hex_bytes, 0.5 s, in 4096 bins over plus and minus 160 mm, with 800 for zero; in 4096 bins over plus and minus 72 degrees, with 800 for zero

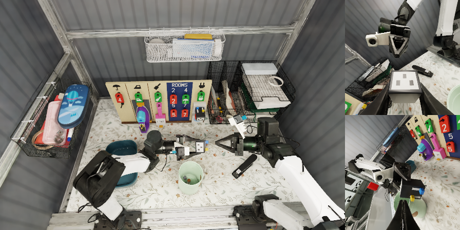R 174 628 342, -96 23 17, 29 68 68, 0. L 93 669 347, 100 -5 0, 3 60 -80, 48. Camera 900, -1 79 61, 100 2 0

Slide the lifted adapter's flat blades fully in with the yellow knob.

7F380580E7FC7F880CFFF7F88007FA8037FA7F5F76
